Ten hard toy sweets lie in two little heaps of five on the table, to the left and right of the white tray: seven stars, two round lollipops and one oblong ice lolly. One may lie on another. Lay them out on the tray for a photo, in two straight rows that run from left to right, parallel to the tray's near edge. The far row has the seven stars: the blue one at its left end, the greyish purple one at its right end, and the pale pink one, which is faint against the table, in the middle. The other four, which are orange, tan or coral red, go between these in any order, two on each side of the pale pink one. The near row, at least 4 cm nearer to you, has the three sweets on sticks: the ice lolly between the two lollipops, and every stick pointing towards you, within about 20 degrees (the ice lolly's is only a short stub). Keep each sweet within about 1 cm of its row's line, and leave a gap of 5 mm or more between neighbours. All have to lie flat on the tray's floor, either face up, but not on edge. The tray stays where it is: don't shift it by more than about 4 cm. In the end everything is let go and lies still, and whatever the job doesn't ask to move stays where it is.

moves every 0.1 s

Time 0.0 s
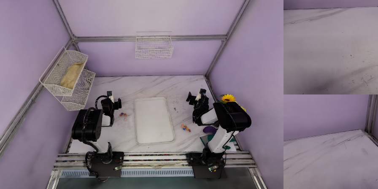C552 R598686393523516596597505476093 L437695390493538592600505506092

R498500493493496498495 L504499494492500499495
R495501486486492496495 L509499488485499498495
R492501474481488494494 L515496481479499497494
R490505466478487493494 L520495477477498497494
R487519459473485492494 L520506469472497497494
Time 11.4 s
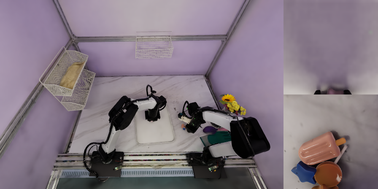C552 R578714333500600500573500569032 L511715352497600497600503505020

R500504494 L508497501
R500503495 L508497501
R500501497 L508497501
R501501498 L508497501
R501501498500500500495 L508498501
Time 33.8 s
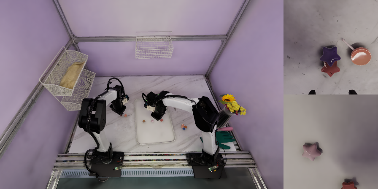C552 R522705352501600499562500579020 L451706364499600498584500445030

L500497502
hold
hold
hold
R500506500 L500508500
R500511500 L500515500500501500500
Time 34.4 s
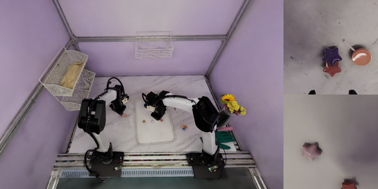C552 R522705352501600499562500579020 L451706364499600499584500445030

R501515500 L500520500
R502516499 L500519499
R502517499 L500518500
R501516500 L500519499
R501516500 L500520497497501501500
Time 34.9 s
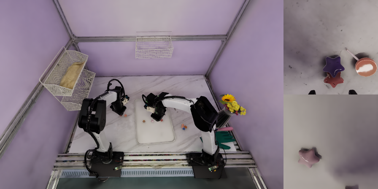C552 R522708352501600499562500579020 L451710365500600502583501444030

R501516499 L500521496496501501500
R502516499 L500520496496501501500
R502515499 L500520496497500501500
R501512499 L500517495497500501500
R501510499 L500514496497500500500
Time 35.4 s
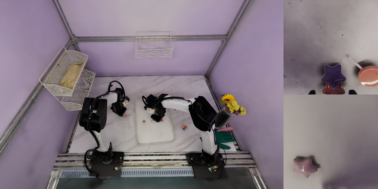C552 R522712352501600499562500579020 L451713365500600501583501444030

R501508499 L500511496497500500500
R502507499 L500511496496500500500
R502507498 L500511495496500501500
R503507498 L500511494496500501500
R503506498 L500508495497500501500
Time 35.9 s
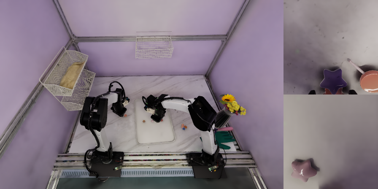C552 R522713352501600499562500579020 L451715365499600500583500444030

R501503499 L500505497
L501502499
R500500501500500500514 L501501499499500500495
R500500501500500500509 L501500499499500500495
L501500500500500500494
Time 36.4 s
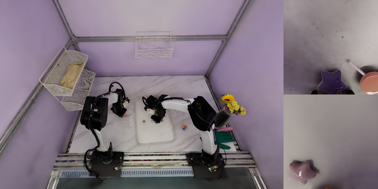C552 R523714352501600499562500579030 L451716364499600499583500444025

L500500499500500500494
L500500500500500500494
L500500500500500500494
L500500500500500500495
R500484500 L498499497500500500495
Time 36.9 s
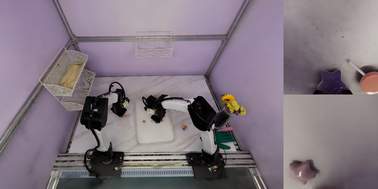C552 R523714352501600499562500579030 L451716364499600499583500444022

R500469500 L496498494500500500507
R499469501 L497498494
R502466499501506501500 L497485494
R506466496500512500500 L497472494
R518470492500519501500 L499465494499503500500
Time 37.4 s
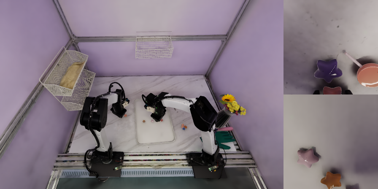C552 R523707352502600498565500576030 L451714362499600496583499444022

R528474490501523501500 L502461500502506500500
R539482486501524501500 L511468501503508499500
R545488485501523501500 L519476496502509500500
R544492487502521501500 L526482494501509500500
R540493489503519502500 L535483494502508499500
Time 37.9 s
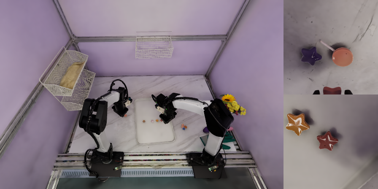C552 R539704344504600495582500557030 L456708360498600496577499436022

R538494491504519503500 L540483496503507499500
R538495491504518503500 L544484496503505499500
R526494495504514503500 L532485499503502499500
R524495495503513502500 L531488498503501499500
R527496494503514502500 L534491496502502499500
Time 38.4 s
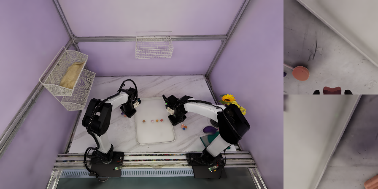C552 R552704341502600497591500542030 L470705358498600498571500429022

R535498490502516501500 L541492495501503499500
R527497492502513502500 L533493497
R520496495503513502500 L532495497501502499500
R519498495503514501500 L534496495500502499500
R523499493502516501500 L541496495500503499500
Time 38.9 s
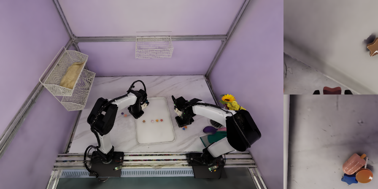C552 R563705337501600497597499526030 L484705355497600499565501424022

R517497495502513501500 L535496496
R512497497503513501500 L529496496500502499500
R508498498502512501500 L525496496500501499500
R509499497502513501500 L526497497500502499500
R508498498502512501500 L525497497
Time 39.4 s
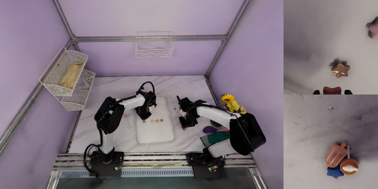C552 R568705335501600497599499512030 L495706353497600499561501421022

R506497498502511501500 L520497497500502499500
R504497499502508501500 L513496499
R503497500502506501500 L511496499500501499500
R502497500502504501500 L512497499500502499500
R501497500502503501500 L513497499500503499500
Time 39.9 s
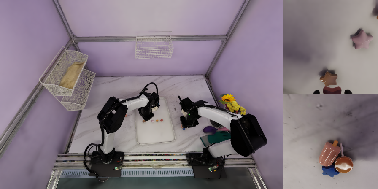C552 R569705335501600497600499507030 L499706352497600499559501419022

R501497500502503501500 L513498499500504499500
R501497500502503501500 L513498499500504499500
R501497500502502501500 L512497499500503499500
L509496500
L507495501
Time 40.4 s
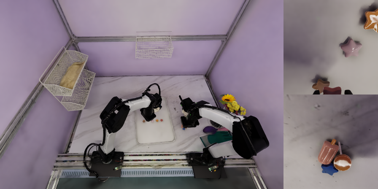C552 R569704335500600499600500504030 L502707351497600499556501417022

L505495501
L505496501
L504496501
L504496501
L504496500
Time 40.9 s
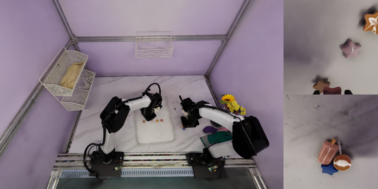C552 R569704335500600499600500504030 L503706352497600499556501417022

L503497499
L502499498
hold
hold
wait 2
R499507492500501500500
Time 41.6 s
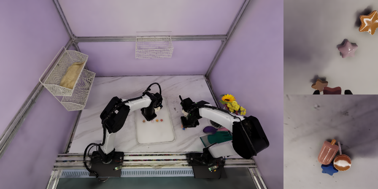C552 R570705335500600499600500504030 L503706351498600499556500417022

R499513484500503500500
R499517485
R498516493
R496518502
R495521505
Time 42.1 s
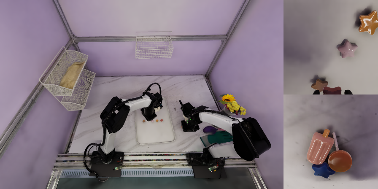C552 R571711330501600498600499501030 L503706351498600499556500417022

R496517505
R496510505
R495503510
R496501512
R497501512 L500507500
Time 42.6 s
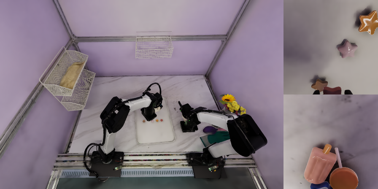C552 R570715331501600498600499501030 L504706351498600499556500417022

R496499514 L499513499
R497499513 L499516498
R497499510 L498518497
R497499508 L498517497
R497500506 L498516498
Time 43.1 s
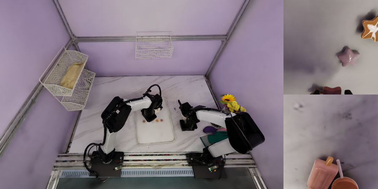C552 R570715334500600498600500500030 L504710351498600499556500417022

R497500506 L498515498
R497500506 L498515498
R497500506 L498515498
R498500505 L497512498
R498500503 L497509497
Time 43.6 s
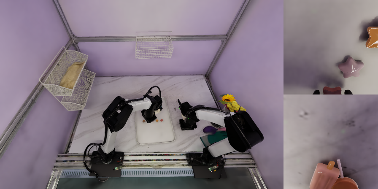C552 R569715335500600498600500501030 L504713351498600499556500417022

L497506497
L496506497
L496506497
L495506496
L496504497
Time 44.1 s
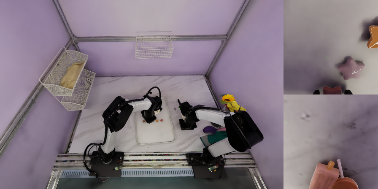C552 R569715335500600499600500501030 L504714351498600499556500417022

L498502499
hold
R500500500500500500495 L500500501501500500514
R500500500500500500495 L500500501501500500509
R501500500500500500494
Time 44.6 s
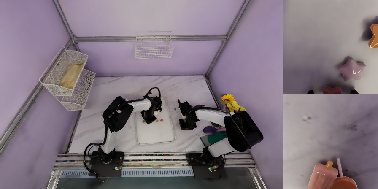C552 R569715335500600499600500501025 L503715351498600499556500417032

R501500499499500500494
R501500499499500500494
R501500498499500500494
R501500498499500500494
R501500498499500500495
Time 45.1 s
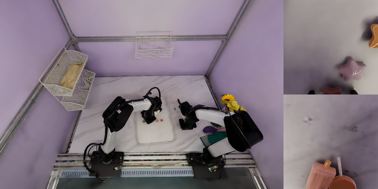C552 R569715336500600499600500502019 L503715351498600499556500417031

R501500498499500500495
R501500498500500500507
L500484500
L500469500
L500470500
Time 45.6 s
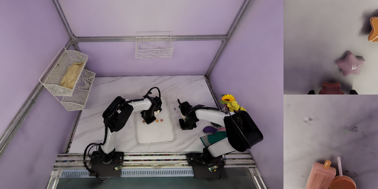C552 R569715336500600499600500502019 L503713350497600498555500417031

R500487499 L500465502501506498500
R500474499 L497465501501512498500
R498468500500494500500 L483471501501519499500
R496467501500488500500 L470477503501524499500
R489478498498485499500 L458483504501524499500
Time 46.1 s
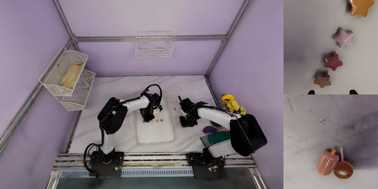C552 R568707337499600502600501507019 L499705350498600499540500408031

R482486496497485498500 L450490504500522500500
R475490498498485499500 L451494504500522500500
R480494499498490499500 L467494504501517499500
R475496501498491499500 L468494505502517498500
R467496503499491499500 L467494506502518498500
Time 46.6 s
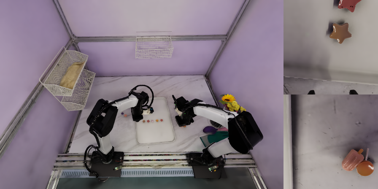C552 R560704338500600500597500523019 L482705351497600498520498402031

R457495505499489499500 L458495506502519498500
R466496504500492499500 L468494506502516498500
R467497504500493499500 L468495506502517498500
R466498503499493499500 L466495506502518498500
R458497505499492499500 L458497506502519498500
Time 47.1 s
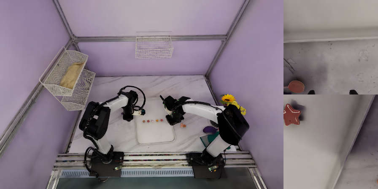C552 R544703341500600500593501537019 L467705353497600497503497400031

R467498504500494499500 L467496505502515498500
R467498503499494499500 L469496504502517498500
R466499502499493499500 L468497504502518499500
R457499504499491499500 L460497504502519499500
R467500502499492499500 L469497504502516499500
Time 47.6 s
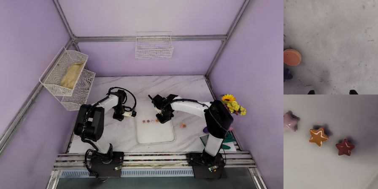C552 R529702345499600500588501547019 L453706354498600498486497401031

R467500501499492498500 L474496503502518499500
R467500501499491498500 L477497503502519499500
R458500502499489498500 L474498502502519499500
R468501500499491498500 L479497502502515499500
R469502499498491498500 L485497501501516499500
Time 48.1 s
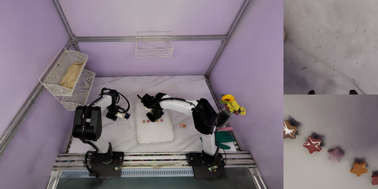C552 R514702348498600501583501556019 L444706355498600498467498405031

R469503500498490497500 L488497502501517499500
R461503502499488497500 L487498501501518499500
R468504498499490497500 L489498501501514499500
R475504496498490497500 L493498500501510499500
R480504496498490496500 L497498499500506499500
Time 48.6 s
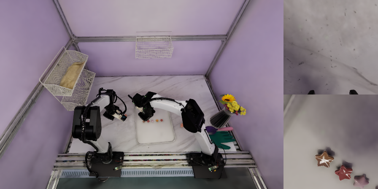C552 R501702350498600501576501565019 L441707356499600499452499412031

R479504498498491497500 L498498499
R481505496498491497500 L498497499
R485506494498492496500 L498497499
R492505493498494496500 L498497499
R493505494498494497500 L499497499
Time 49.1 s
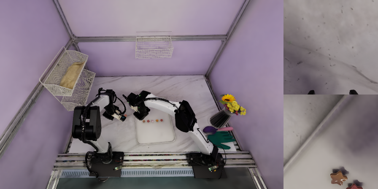C552 R493703352498600501570501571019 L440707356499600499450499413031

R495506493498493497500 L500497499
R492506495499492498500 L501498499
R491507495499492498500 L501498500
R490507494499492497500 L501498500
R491507494499492497500 L501498501
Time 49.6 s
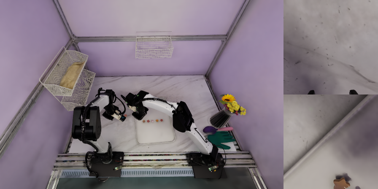C552 R490704353499600500565501576019 L440706355499600499450498413031

R495506494499494497500 L501499501
R499506493499496497500
R500505494499497498500
R499504494
R499504494
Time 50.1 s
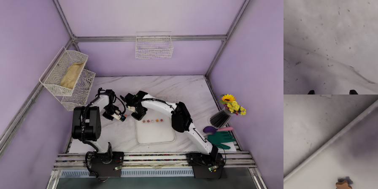C552 R490704352499600500562500578019 L440706355499600499450498413031

R499504494
R499504495
R500504496
R501504498
R501503500
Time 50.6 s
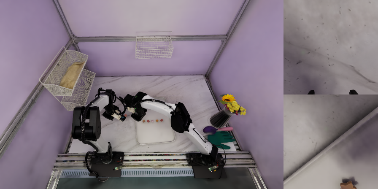C552 R489705351500600500561500579019 L440706356499600499450499413031

R501502500
hold
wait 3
R500506501
R500511501
R500513501
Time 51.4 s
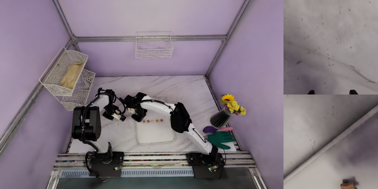C552 R490707350502600498561500579019 L440706356499600499450499413031

R499513502
R497511503
R496511503
R496510503
R496509504
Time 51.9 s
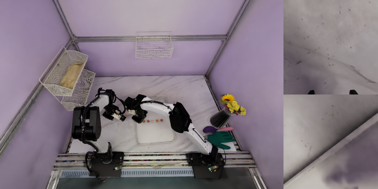C552 R491711350503600498561500579019 L440706356499600499450499413031

R496510503
R497508503
R497505503
R497504502
R498503502
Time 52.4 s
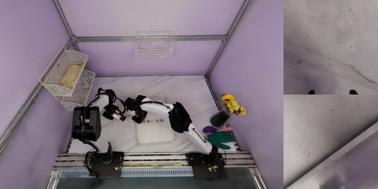C552 R490713350502600498561500579019 L440706356499600499450499413031

R498503502
R499503502
R499501502
hold
hold
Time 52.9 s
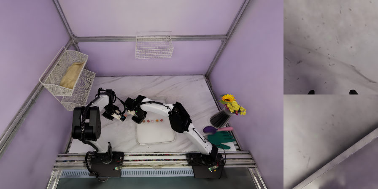C552 R490713351501600499561500579019 L440706356499600499450499413031

R501501500500500499514
R501501500500500499509
hold
hold
R499498501
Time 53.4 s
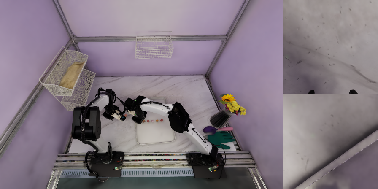C552 R490714351502600499561500579029 L440706356499600499450499413031

R499498501
R498497501
R499497501
R499498501
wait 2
R500484499
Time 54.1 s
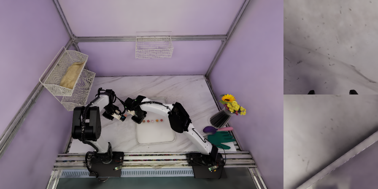C552 R489713351501600500561500579029 L440706356499600499450499413031

R501469499
R501465499
R505466497499506499500
R511471495498513497500
R519482494497520497500
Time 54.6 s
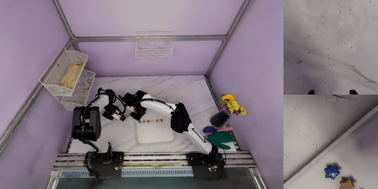C552 R488702352499600501565500576029 L440706356499600499450499413031

R524490495498525498500
R533495494498528498500 L506498505500492500500
R534489498501530502500 L511495511500485500500
R532483504504531506500 L519496519500479500500
R530483506506531507500 L525499521498477500500
